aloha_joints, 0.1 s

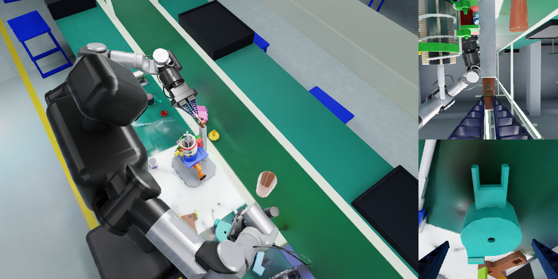R joints -36 -76 60 -88 -99 60 -21, 248 -346 62, -14 22 -97, -85 -52 0, 103. L joints -35 67 -35 -96 141 57 -3, 362 74 318, 3 -93 -36, 100 3 1, 12. Camera 26 -536 1228, 29 45 -84, 83 -55 0
[-0.616, 1.161, -0.616, -1.684, 2.463, 0.988, -0.055, 0.11, -0.634, -1.334, 1.040, -1.533, -1.734, 1.044, -0.375, 0.99]

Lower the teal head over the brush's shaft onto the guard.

[-0.608, 1.170, -0.606, -1.679, 2.476, 1.009, -0.045, 0.00, -0.634, -1.334, 1.040, -1.533, -1.734, 1.044, -0.375, 1.00]
